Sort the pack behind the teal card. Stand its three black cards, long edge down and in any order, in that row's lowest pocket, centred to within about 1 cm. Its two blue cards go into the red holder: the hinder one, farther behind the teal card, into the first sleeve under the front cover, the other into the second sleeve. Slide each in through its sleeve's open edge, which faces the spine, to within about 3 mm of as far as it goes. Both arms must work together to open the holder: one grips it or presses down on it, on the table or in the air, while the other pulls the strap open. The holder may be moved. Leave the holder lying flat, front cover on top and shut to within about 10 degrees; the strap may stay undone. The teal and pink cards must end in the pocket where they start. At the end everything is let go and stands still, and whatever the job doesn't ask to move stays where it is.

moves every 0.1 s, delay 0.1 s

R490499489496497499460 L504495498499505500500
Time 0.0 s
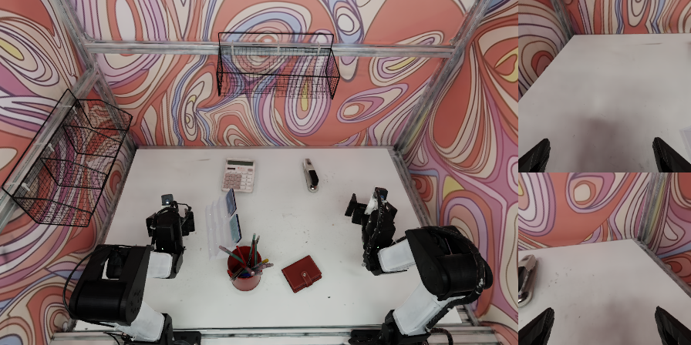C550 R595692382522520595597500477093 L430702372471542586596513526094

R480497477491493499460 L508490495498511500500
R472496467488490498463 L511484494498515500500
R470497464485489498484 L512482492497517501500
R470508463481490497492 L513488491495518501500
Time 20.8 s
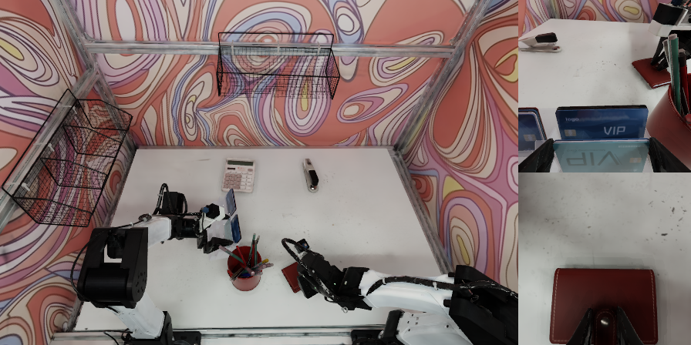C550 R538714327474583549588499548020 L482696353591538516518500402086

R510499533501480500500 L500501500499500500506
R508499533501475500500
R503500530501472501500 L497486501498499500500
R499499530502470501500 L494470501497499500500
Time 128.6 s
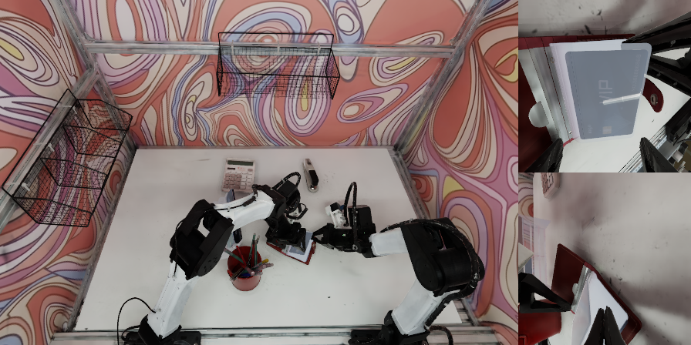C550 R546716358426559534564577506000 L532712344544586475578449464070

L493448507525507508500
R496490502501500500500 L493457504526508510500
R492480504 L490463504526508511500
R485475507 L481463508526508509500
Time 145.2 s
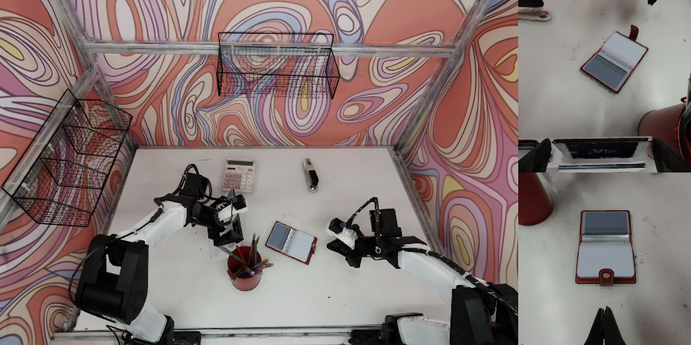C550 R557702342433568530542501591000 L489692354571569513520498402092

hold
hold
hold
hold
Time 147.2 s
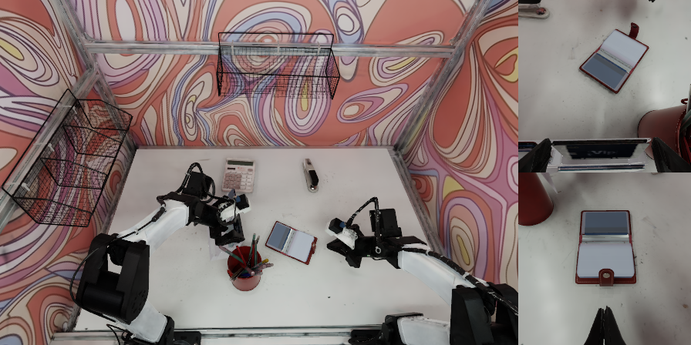C550 R557702342433568530542501591000 L490692354569571513520498402092

L500500500501500500488
L500500499501500500488
L500501498500500500494
L500501498500500500495
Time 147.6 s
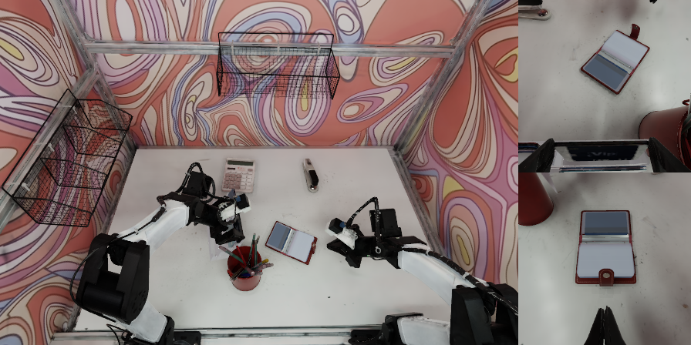C550 R557702342433568530542501591000 L490692355570571513520499402085

L499501498500500500495
L499501498500500500495
L499501498500500500505
hold
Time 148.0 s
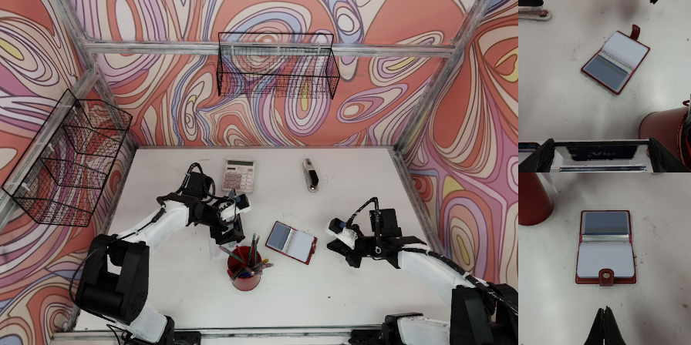C550 R557702342433568530542501591000 L490692355570570514520499402085

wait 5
L498499499
L497498498
L499492499
L502487499
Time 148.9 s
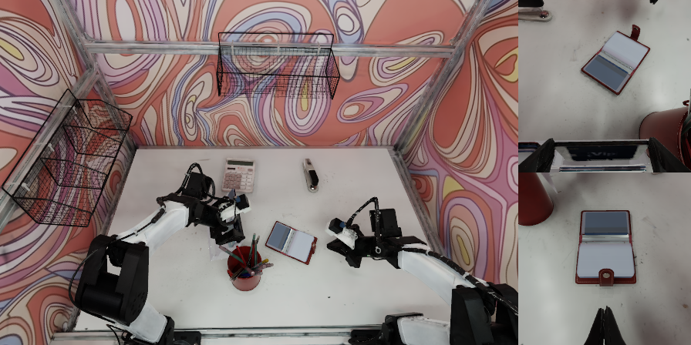C550 R557702342433568530542501591000 L490692354570570514520499402085

L503487500
L502487503
L502488504
L503488504
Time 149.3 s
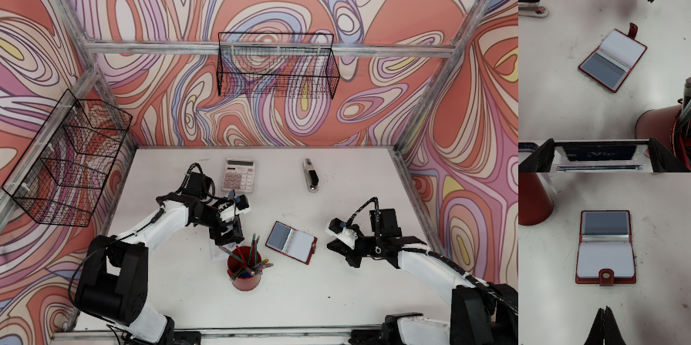C550 R557702342433568530542501591000 L490692353569571512520497402085

L503488504
L503489504
L502491504
L501494504
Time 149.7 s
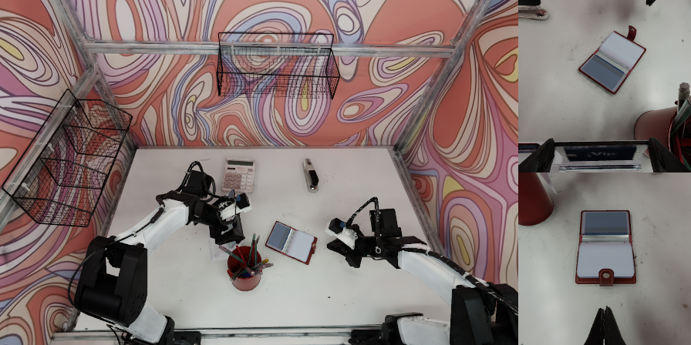C550 R557702342433568530542501591000 L490690353569571512520497402085

L501497503
L500499502
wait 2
R486498506498500495500 L505488502
R473496512496500491500 L510477503
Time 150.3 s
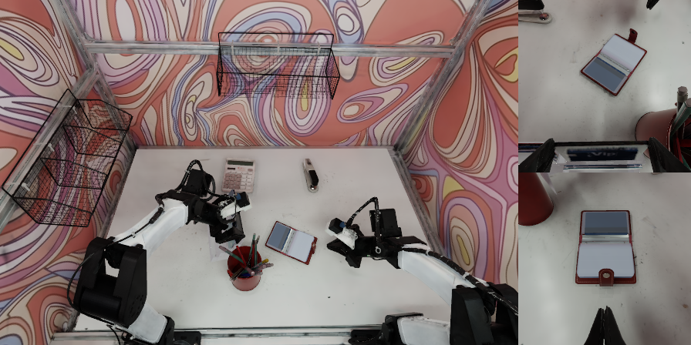C550 R557702342433568530542501591000 L490689354569571513520498402085

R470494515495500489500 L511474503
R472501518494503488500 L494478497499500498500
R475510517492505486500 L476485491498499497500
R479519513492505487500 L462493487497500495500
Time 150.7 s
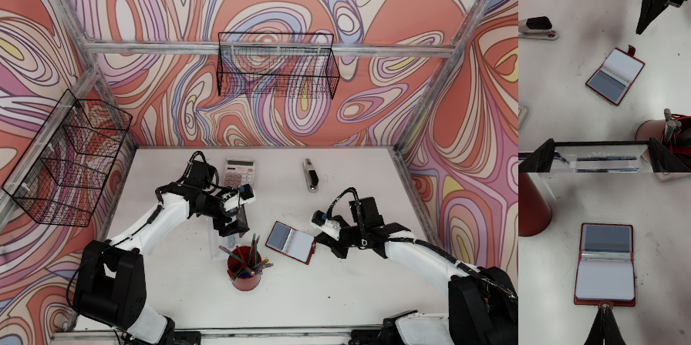C550 R546699347438574526538499592000 L492681356571569515520500402085

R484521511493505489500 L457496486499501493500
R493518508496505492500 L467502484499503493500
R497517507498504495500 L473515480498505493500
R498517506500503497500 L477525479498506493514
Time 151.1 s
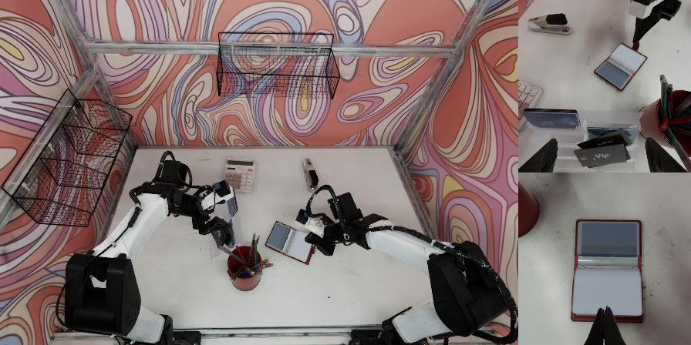C550 R541705349447582522540502592000 L479677355573565519524501403080

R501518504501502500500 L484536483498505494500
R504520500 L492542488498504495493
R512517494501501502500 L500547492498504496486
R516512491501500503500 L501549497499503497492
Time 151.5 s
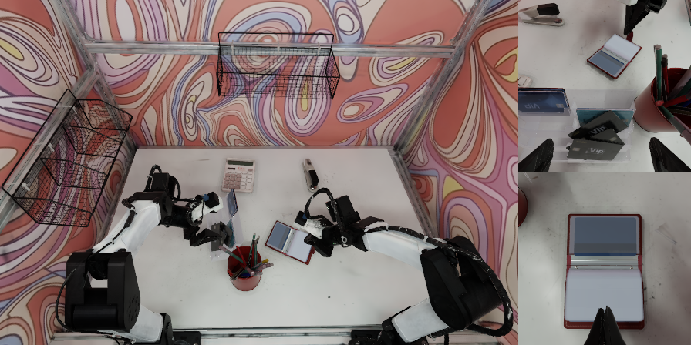C550 R541709350447581524541500591000 L474686351576563516522498402084

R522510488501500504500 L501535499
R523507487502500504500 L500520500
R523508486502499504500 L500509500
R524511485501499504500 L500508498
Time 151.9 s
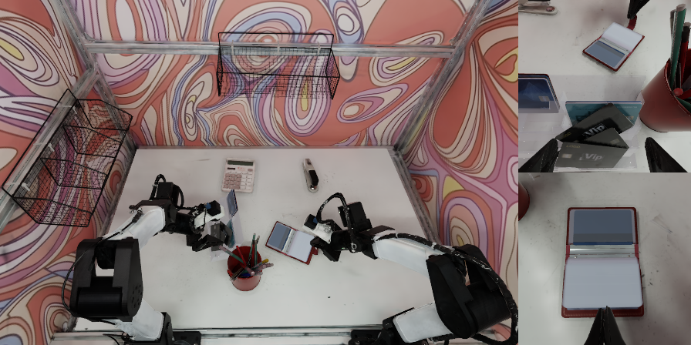C550 R547710348442577527543500590000 L474695351577563515520498402080

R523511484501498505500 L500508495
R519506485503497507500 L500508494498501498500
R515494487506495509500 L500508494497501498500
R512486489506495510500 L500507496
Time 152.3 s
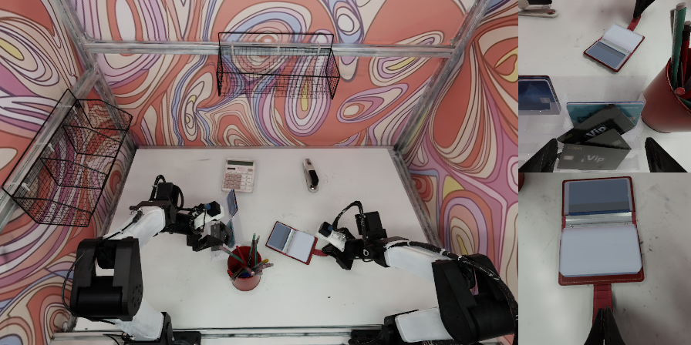C550 R556714344441575529546502589000 L474695351577562515520499402080

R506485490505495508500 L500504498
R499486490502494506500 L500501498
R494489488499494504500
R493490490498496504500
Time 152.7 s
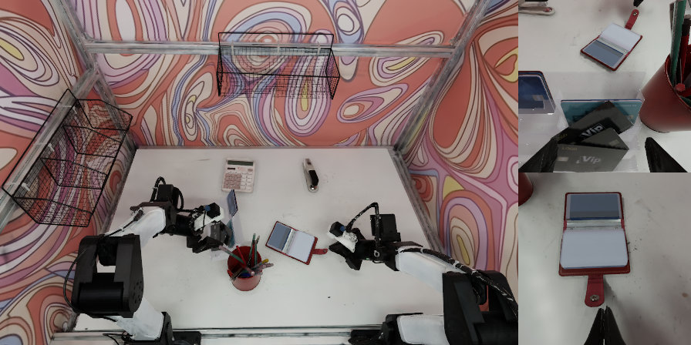C550 R560709343436569534545498589000 L474697351578561514519497402080

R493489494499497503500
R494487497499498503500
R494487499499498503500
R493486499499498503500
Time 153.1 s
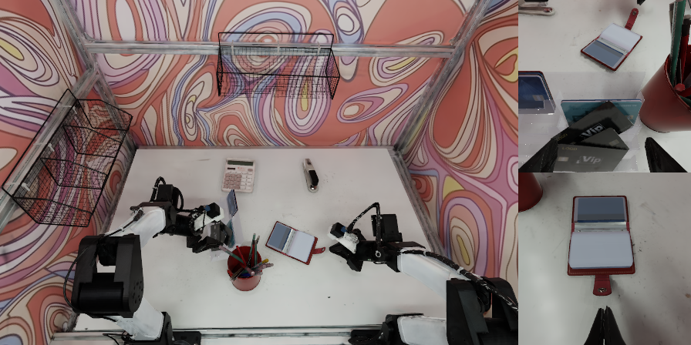C550 R560707342435569533544499590000 L474697351578561514519497402080

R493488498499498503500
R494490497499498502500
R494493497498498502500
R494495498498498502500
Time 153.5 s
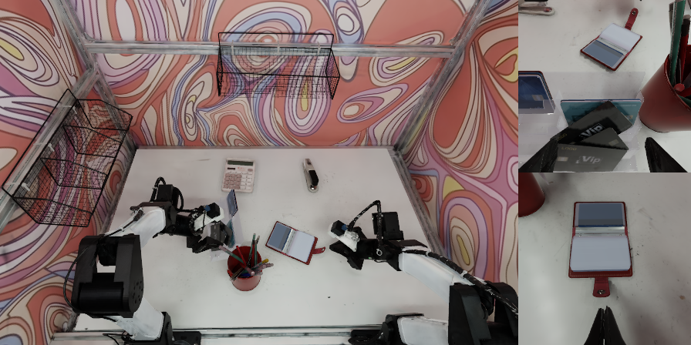C550 R559704342435569533544499590000 L474697350578561513519497402080

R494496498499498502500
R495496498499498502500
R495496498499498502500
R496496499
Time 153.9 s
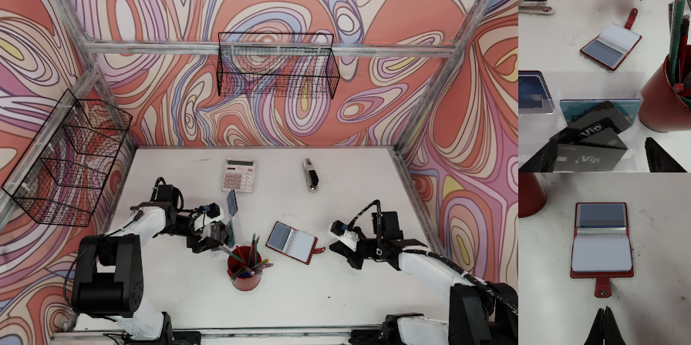C550 R559704342435569532543499590000 L474697350578561513519497402080

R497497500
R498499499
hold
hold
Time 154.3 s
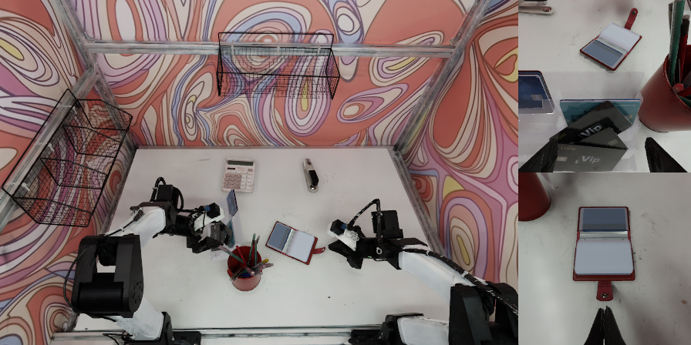C550 R558703342433568531542500591000 L474697350578561513519497402080

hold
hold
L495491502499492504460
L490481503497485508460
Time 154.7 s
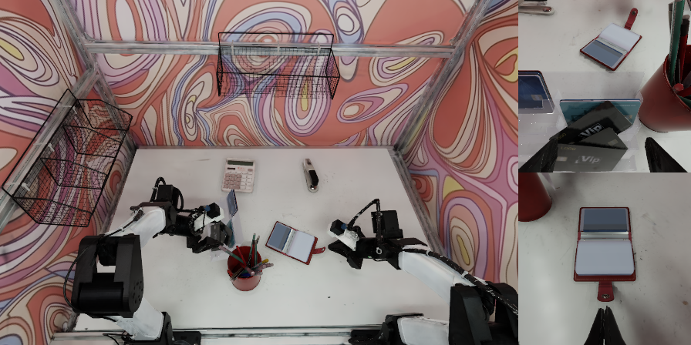C550 R558703342433568531542500591000 L474697350578561513520496402070

L488476505496480511461
L487478507495477513481
L489487508492475514490
L491492510491474514500
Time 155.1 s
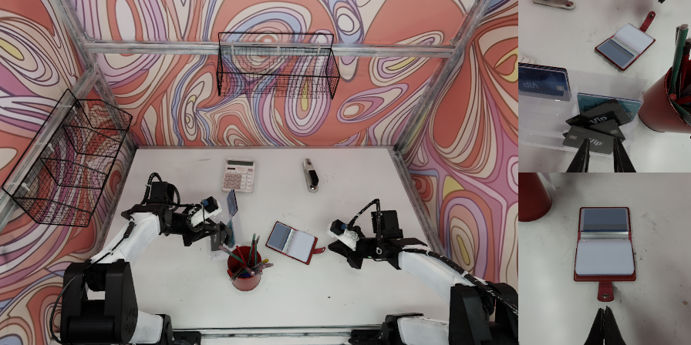C550 R558703342433568531542500591000 L471689351569567525536497407022

L493492512492473514500
L492490514494472515500
L491488516496471515500
L490487517497471515500
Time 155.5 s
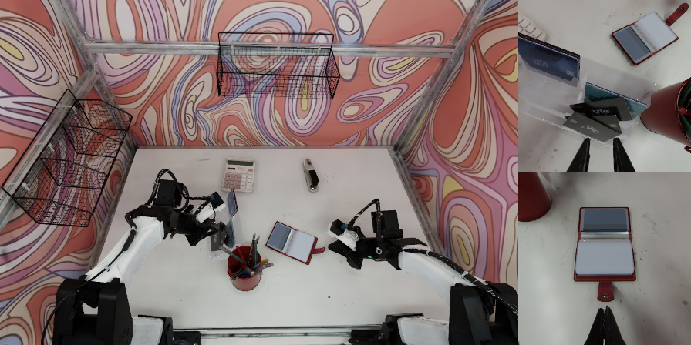C550 R558703342433568531542500591000 L471689350556577530553494416022

L490487517497470515500
L490487517497470515500
L491489516498470515500
L491492516497470516500
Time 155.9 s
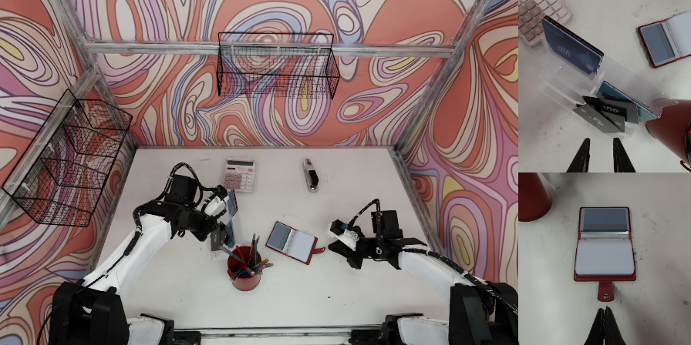C550 R558703342433568531542500591000 L470686353535586537574499433022

L491497514496470516500
L492498514497469516500
L492498513498469516500
L493498512498470516500
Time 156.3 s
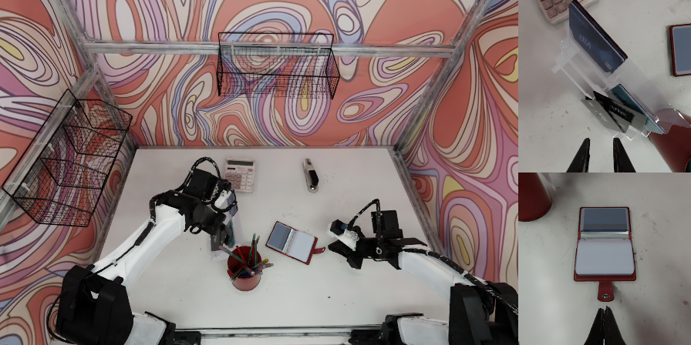C550 R558703342433568531542500591000 L471686354513592536587506452022

L495499512499470516500
L495500511499470516500
L497502510499470517500
L497502509499471517500
